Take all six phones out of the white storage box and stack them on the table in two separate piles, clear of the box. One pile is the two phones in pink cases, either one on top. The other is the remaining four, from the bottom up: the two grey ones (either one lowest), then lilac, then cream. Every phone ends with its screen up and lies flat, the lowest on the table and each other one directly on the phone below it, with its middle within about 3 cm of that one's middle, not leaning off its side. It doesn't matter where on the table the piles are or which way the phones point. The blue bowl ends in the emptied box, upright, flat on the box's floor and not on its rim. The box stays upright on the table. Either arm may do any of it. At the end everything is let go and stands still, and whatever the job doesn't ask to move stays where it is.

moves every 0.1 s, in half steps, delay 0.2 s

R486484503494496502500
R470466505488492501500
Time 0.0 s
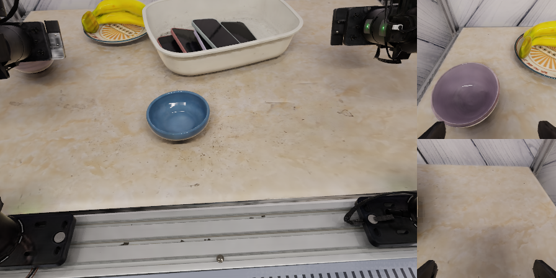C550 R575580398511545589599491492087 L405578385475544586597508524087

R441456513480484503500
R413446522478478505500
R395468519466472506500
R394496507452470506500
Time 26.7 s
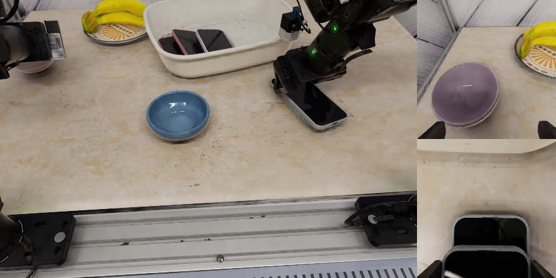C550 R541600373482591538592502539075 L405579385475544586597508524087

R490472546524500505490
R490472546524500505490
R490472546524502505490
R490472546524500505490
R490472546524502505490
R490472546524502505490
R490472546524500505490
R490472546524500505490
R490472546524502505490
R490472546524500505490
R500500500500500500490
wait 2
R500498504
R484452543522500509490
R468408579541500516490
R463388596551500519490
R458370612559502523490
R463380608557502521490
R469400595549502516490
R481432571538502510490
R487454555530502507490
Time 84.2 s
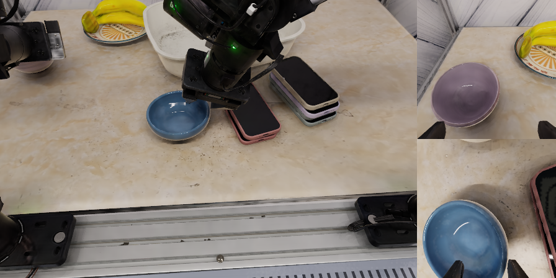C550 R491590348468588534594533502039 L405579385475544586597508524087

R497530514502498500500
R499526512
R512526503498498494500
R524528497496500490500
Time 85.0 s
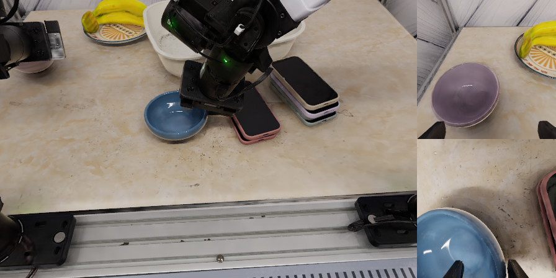C550 R491596349470589534595532502039 L405579385475544586597508524087

R518516499
R516516501
R516514499
R510510500
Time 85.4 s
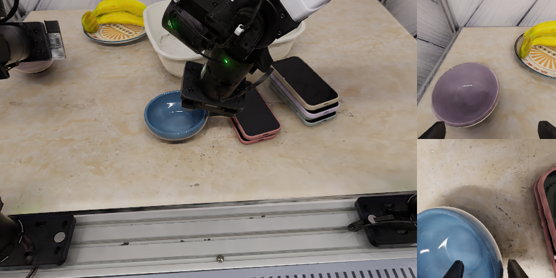C550 R492596349471590533595531502039 L405579385475544586597508524087

R506506500
hold
hold
hold
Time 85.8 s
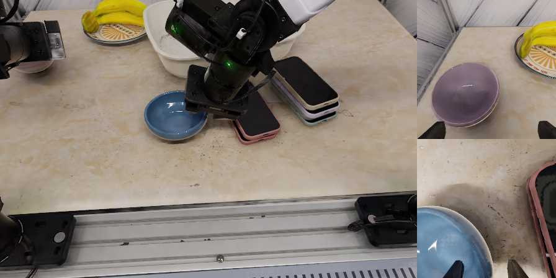C550 R493598349472590533596529502039 L405579385475544586597508524087

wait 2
R500500502500500500460
R500500502500500500460
R498500500500500500482
R496496502502500502492
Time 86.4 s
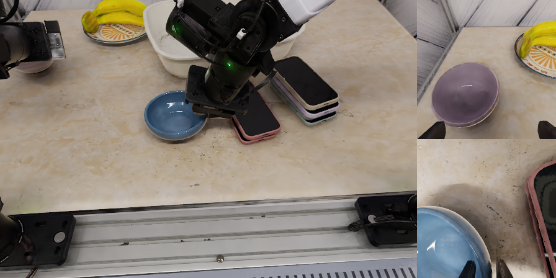C550 R493598349473591532596528502008 L405579385475544586597508524087

R498496502502500502492
R498496502502500502492
R498468502
R498440502
R500390510
R499342520
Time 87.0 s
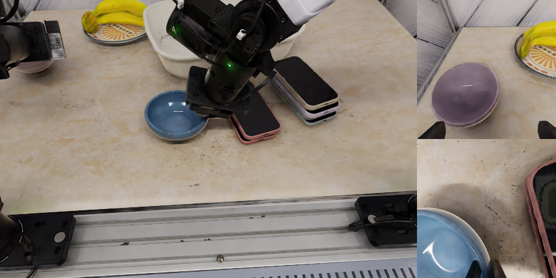C550 R495597348475592531597526502008 L405579385475544586597508524087

R499312552506500510492
R513310571506500510492
R537352594
R553392605
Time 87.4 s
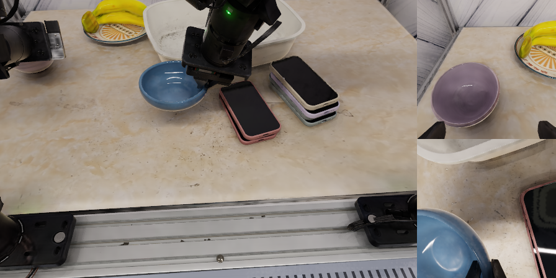C550 R493576357472590534596530501008 L405579385475544586597508524087

R558434617496492498492
R550464627494490498492
R542490630494486498492
R532498634498486502492
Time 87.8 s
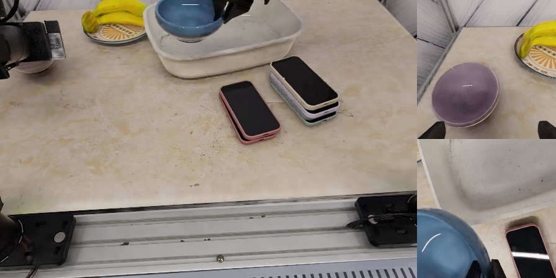C550 R504563379475590536596528496008 L405579385475544586597508524087

R517508639504484506492
R505516642508486510492
R475536639515486515492
R450554632523486519492
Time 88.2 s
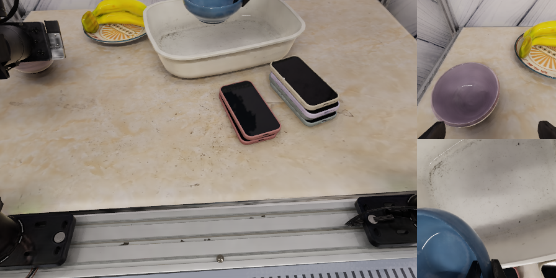C550 R512569403477592533597526496008 L405579385475544586597508524087

R439560601521488517492
R436556579519490517492
R445532555517492517492
R454514544517492517492
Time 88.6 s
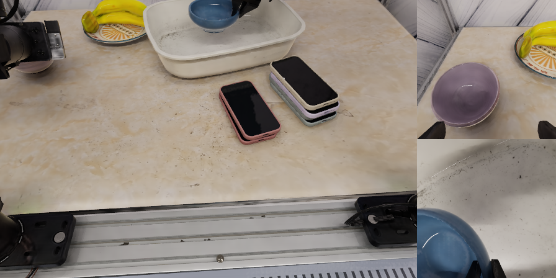C550 R510587417476591534596527498008 L405579385475544586597508524087

R460496532515494515492
R467498520511494513492
R480508495500494506492
R489518473488494501492
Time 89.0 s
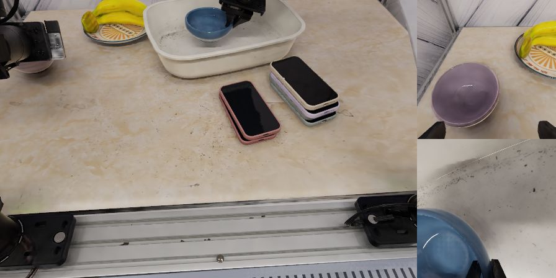C550 R508591422473589538596529500008 L405579385475544586597508524087

R489512475488494501492
R487504481492496504492
R483498489496496506492
R480492493498496506492
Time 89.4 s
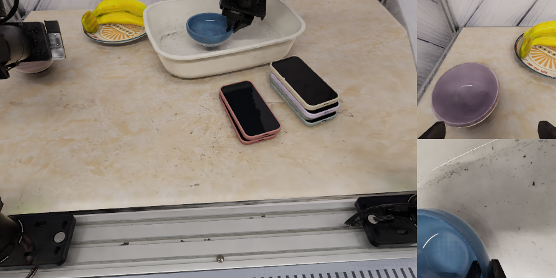C550 R509594419475591533596527499008 L405579385475544586597508524087

R480492495500496508492
R480492495500496508492
R480492497500496506492
R484492499502496506492
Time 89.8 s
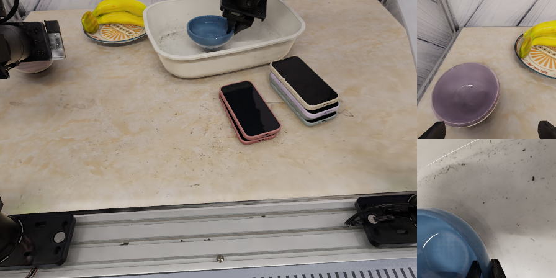C550 R509595419474591532596528500008 L405579385475544586597508524087

R486492499
R492492504
R496494504
R500494504
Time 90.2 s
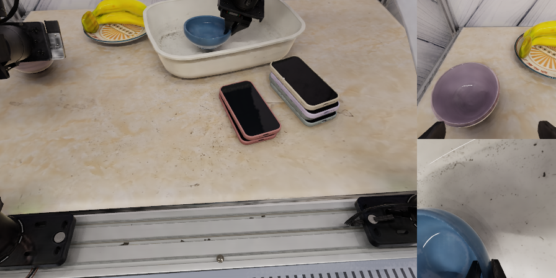C550 R507594418472591531596529501008 L405579385475544586597508524087

R500494504
R502496502
R502496502
R502496500
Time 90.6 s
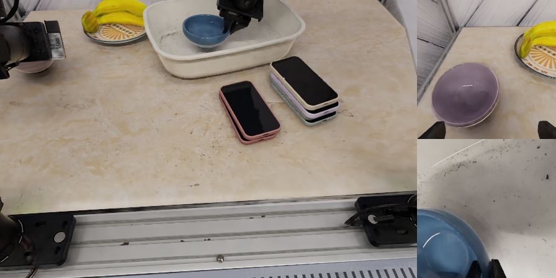C550 R507594418471590532595530501008 L405579385475544586597508524087

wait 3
R502496502
R502496502
R502496502
R502504502
R502514502
R502516500
R502514502
R500508504500500500527
R500504504500500500527
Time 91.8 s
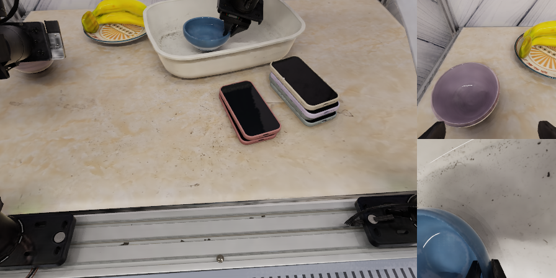C550 R507596418471590532595530501008 L405579385475544586597508524087

R500504504500500498521
R502506500
R504508498
R504508498
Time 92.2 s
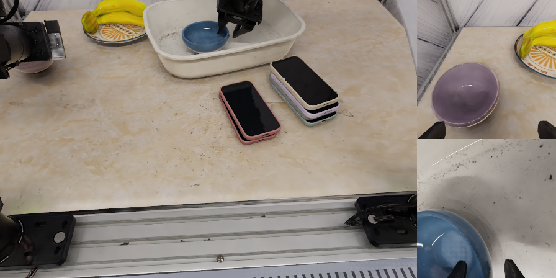C550 R506596419470590533595531502033 L405579385475544586597508524087

R511492489494502496500
R517476479492502494500
R522458469488500493500
R526438461486500491500
R524400467492500496500
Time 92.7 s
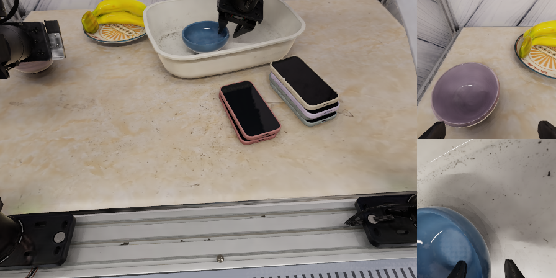C550 R508595416473592528596528500033 L405579385475544586597508524087

R521370473
R532364454502500500500
R543372432504500500500
R537416444504500500500
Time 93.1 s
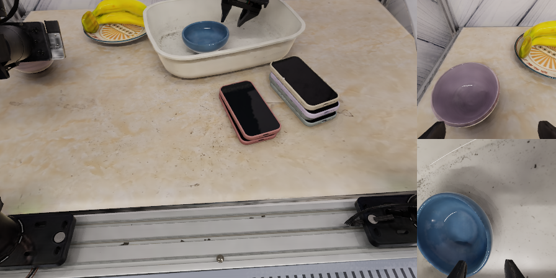C550 R509580414472592529596529501033 L405579385475544586597508524087

R521454473506500500500
R510496496
R508522496
R508522494
